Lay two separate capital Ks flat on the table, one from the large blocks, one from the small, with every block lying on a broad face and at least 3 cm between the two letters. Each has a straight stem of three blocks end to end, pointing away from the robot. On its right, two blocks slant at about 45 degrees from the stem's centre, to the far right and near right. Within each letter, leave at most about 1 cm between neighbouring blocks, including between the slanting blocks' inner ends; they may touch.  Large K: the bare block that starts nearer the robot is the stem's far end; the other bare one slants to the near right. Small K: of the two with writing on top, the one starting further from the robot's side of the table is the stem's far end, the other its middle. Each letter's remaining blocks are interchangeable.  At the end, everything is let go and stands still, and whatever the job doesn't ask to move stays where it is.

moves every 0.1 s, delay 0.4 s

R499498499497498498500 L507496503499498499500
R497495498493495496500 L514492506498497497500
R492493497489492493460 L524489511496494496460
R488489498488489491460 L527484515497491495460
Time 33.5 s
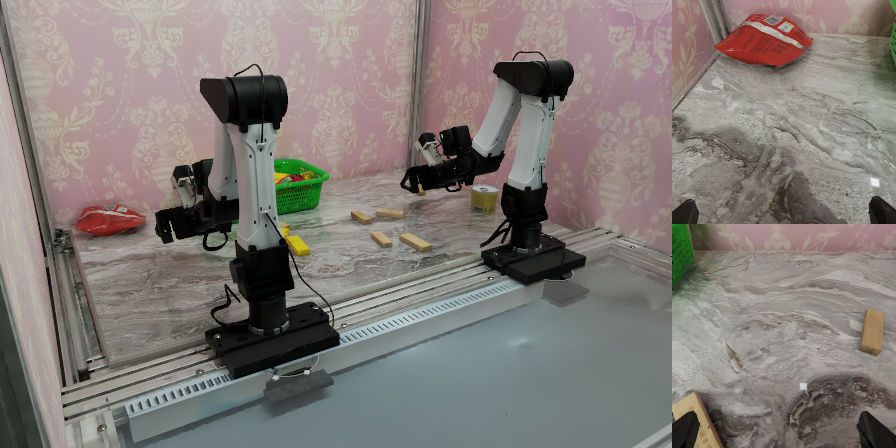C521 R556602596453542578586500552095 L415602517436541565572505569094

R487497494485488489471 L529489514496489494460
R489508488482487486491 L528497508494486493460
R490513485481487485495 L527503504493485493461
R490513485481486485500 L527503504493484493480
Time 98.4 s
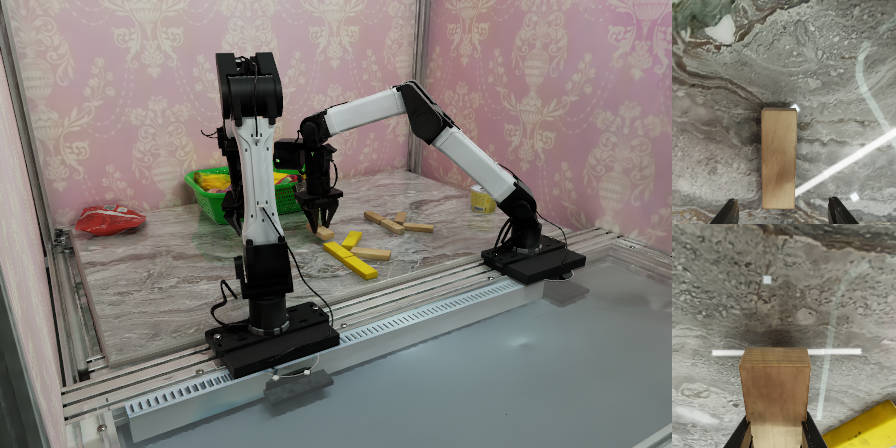C521 R492617543503600498587498550028 L453611528501596528600501494049

R496497499 L500496500
R498498499 L500498499
hold
hold
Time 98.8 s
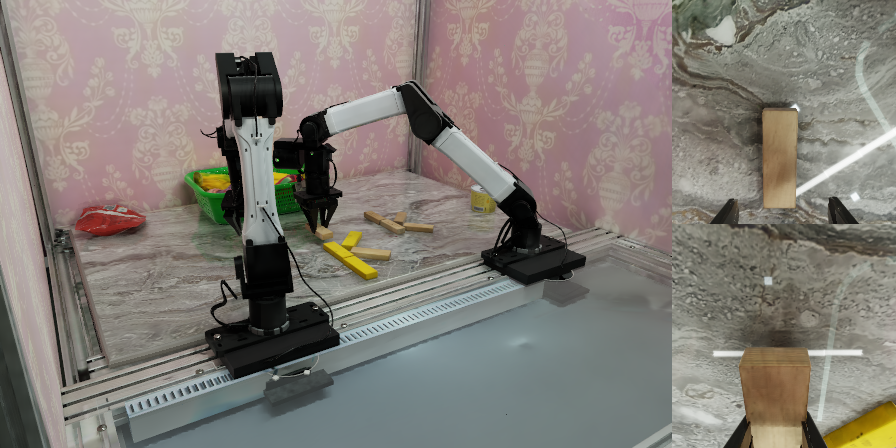C521 R491616543502600499587499550028 L453611528501596528600501493049

hold
hold
hold
R501507499
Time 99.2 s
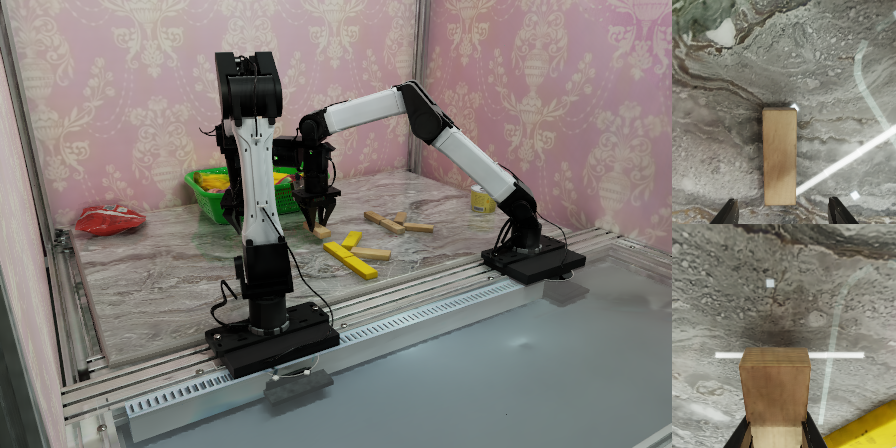C521 R490615543501600499587500550028 L453610528502596528600500492049

R501513498
R502517497 L498510506
R503520497 L497521511502500501500
R503516498 L498527512
R501512499 L499529511501500501500
R500507500 L500523506
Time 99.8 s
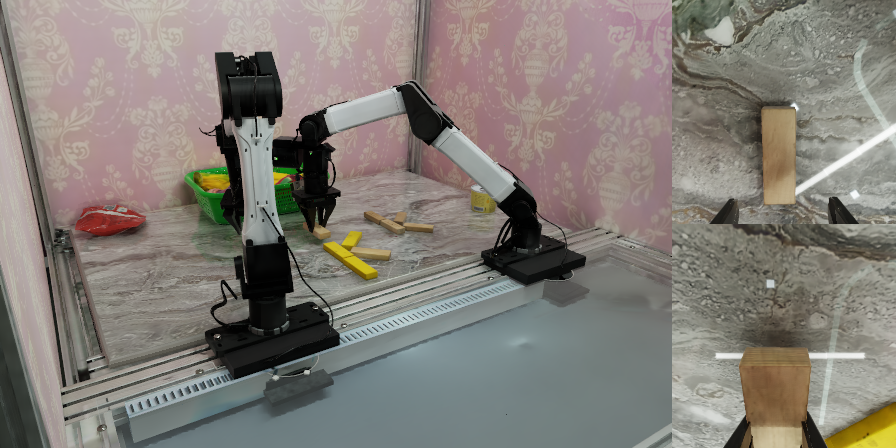C521 R490616543501600499587500550028 L453611527502596527600500492049

R500505500 L501519502
R500503499 L502513499
R501503499 L502509498
R502503499 L502508498
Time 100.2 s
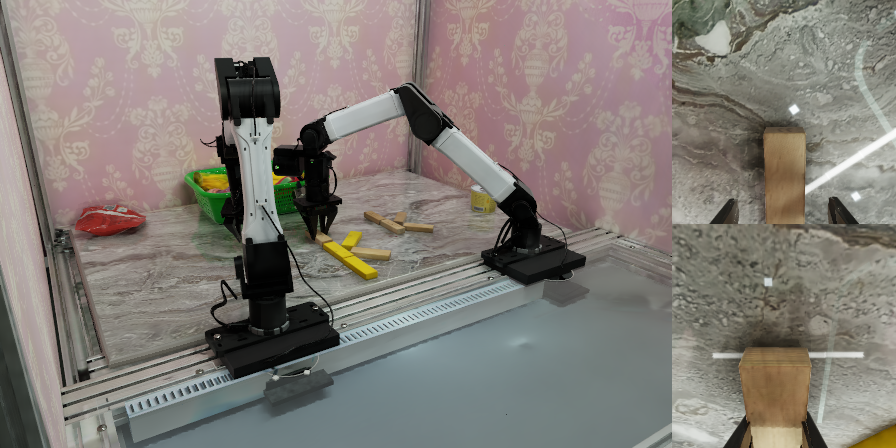C521 R491621542502600499587499550029 L452617530502596528600500492049

R502503499 L501507498
R502503499 L502508497
L502508496
R501501499500500500521 L501507496498499500464
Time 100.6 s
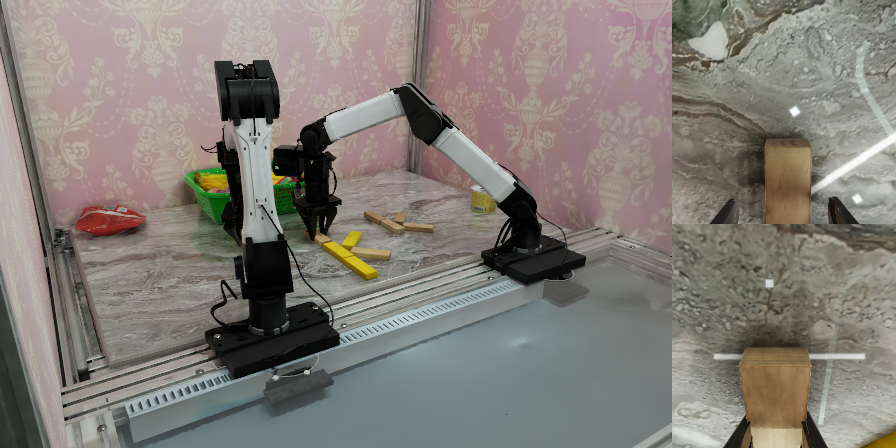C521 R490621542501600499587500550029 L452619531502596529600500492049

R501501499500500500521 L501505498498499500464
R501500500500500500515 L500502500499499500481
R498496500 L500501500499499500490
R498496500 L500500500499500500490
